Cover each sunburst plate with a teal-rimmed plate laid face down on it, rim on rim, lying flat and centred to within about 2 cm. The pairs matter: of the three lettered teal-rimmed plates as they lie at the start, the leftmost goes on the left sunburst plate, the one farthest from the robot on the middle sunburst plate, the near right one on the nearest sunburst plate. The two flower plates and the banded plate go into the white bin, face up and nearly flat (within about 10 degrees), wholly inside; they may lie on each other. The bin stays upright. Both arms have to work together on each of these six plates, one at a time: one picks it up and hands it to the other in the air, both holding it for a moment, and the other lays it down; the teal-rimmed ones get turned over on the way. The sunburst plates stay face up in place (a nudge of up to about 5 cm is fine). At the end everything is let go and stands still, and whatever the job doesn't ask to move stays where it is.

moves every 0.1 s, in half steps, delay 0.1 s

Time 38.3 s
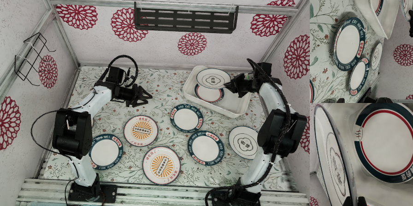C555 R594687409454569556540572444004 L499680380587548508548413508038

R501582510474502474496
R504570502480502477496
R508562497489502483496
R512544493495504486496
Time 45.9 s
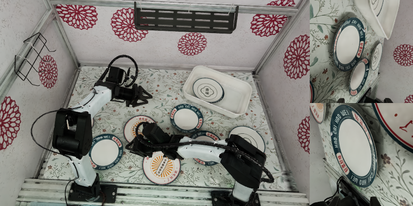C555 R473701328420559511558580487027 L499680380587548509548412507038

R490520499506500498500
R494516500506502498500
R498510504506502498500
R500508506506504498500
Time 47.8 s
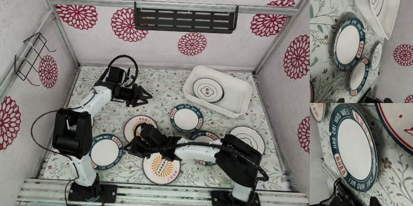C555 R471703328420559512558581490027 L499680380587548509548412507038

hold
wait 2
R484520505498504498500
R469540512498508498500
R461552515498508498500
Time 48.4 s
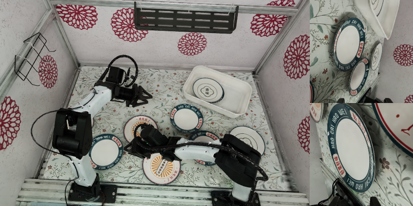C555 R471707328421561512560579489027 L499680380587548509548412507038

R457544515500508502500
R459520517503506508500
R461506519505506510500
R465500516503504510500
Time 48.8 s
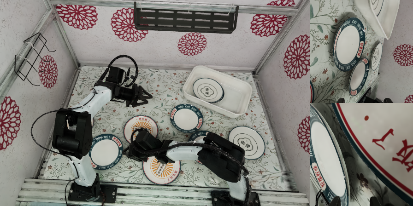C555 R467717328423563512562578487027 L499680380587548509548412507038

R469500514503504508500
R473504512502504506500
R475510510
R474518506498504498500
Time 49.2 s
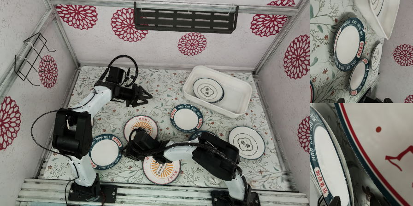C555 R464718330421560513559580489027 L499680380587548509548412507038

R476526504496504494500
R478526501493504490500
R484526501493504490500
R488526501493504488500
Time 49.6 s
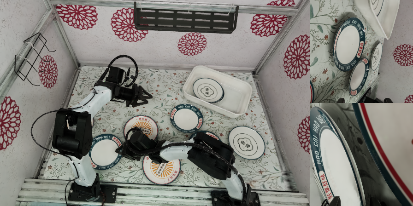C555 R459718331420558514557581490027 L499680380587548509548412507038

R492528501493504488500
R496528500493504488500
R498528498493504488500
R502528498493504488472
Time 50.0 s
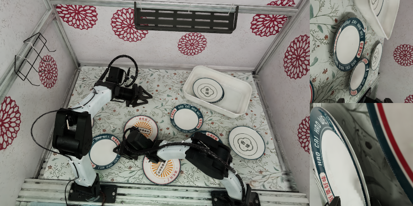C555 R457718331420558514557581489027 L499680380587548509548412507038

R502528498493504488472
R496502498496504494490
R500488498496504494494
R514484495495502490495
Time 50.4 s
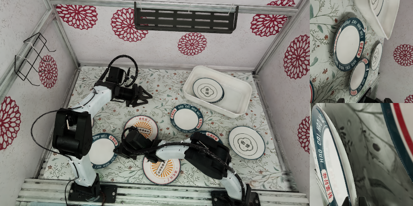C555 R455717331419557514556582490005 L499680380587548509548412507038

R522470493495500490495
R523440488495498492495
R523412488498496494495
R517420491
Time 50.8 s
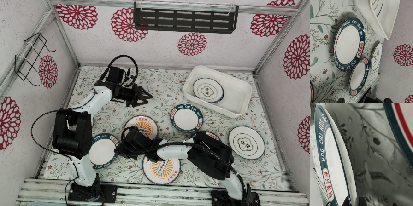C555 R458714330422562512561579488005 L499680380587548509548412507038

R506430498
R496440502503498508496
R492444503503498510496
R488440505503498514496
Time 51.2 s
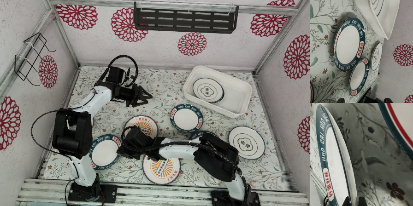C555 R460713329425565511564576488005 L499680380587548509548412507038

R486438505505498514496
R486440505505498514496
R486450503505498512496
R488468505503500510496
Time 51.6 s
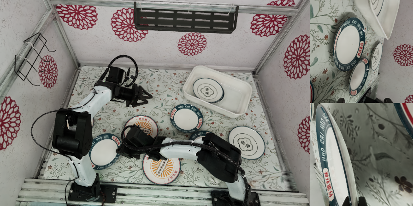C555 R459707328422562511561578489005 L499680380587548509548412507038

R490486505
R494496504
R494498504
R494498504
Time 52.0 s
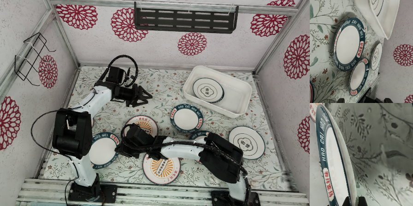C555 R459706328421561511560579490005 L499680380587548509548412507038

R496498504
hold
hold
R500506500
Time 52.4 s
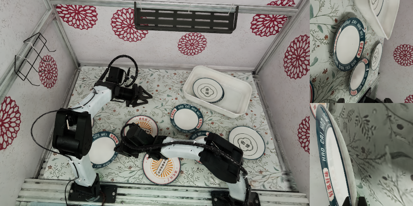C555 R458705329420559511559580490005 L499680380587548509548412507038

R500506500
R502506500
R502508500
R502498504508500499496 L494494496504502506500
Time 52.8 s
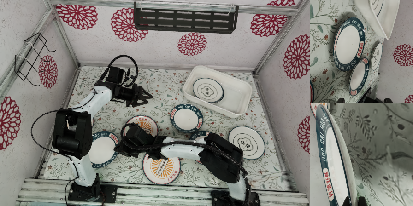C555 R458705329420559512558581490005 L499680380587548509548412507038

R503488508518500501496 L486486495511504513500
R509472515532494504496 L473466484522510523500
R517458521542490505496 L460446477532516530500
R530448524551486507496 L449436461540522535500
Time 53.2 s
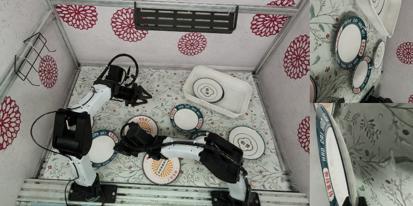C555 R458703330419557514557582498005 L497678379585553508553415501038

R538440528553482508496 L442428450545524537500
R545442541557482508496 L438432440545526539505
R549448547557480508496 L436440438543528541505
R556458550559480508496 L436450438541528541505
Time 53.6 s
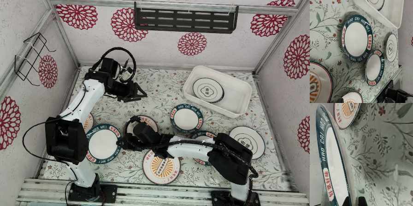C555 R463695336415549521553582522005 L489666374577563511563426476042

R558464550559478506496 L436458438541528543500
R560466552559476508496 L436462438541528543500
R560464552559476508496 L436462440543528543500
R560466552559474508496 L436468444543528541500
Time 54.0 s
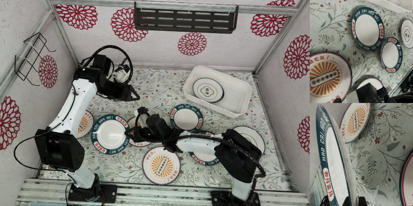C555 R473692346412541526548575546005 L481660366568572514569444455044

R560468550559474508496 L438476446541528541500
R540474527545478507496 L453486459530522532500
R542484525542478505496 L459494463528522532506
R544494529542476505496 L462502465528522534506
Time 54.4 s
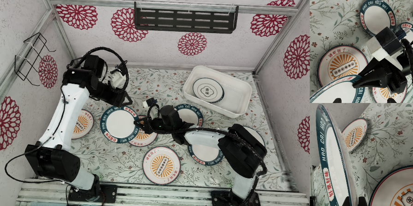C555 R481688357410532528543564564005 L475657361559578519569463438047

R537502520534478502496 L466504468524518528500
R544502531536480504496 L468502468526520530500
R542506531538480501496 L470502474530520532500
R534514522530480500496 L474504478526518528500
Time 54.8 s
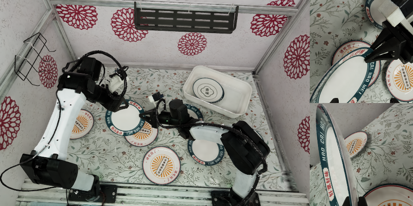C555 R488683363406522526534551579005 L471656358552582525567479428049

R534512524528482500496 L477504484526516526500
R527506518526482500496 L481502491526516524500
R521498517526482502496 L485506493524514524500
R519496517524486502496 L488504495524512522500
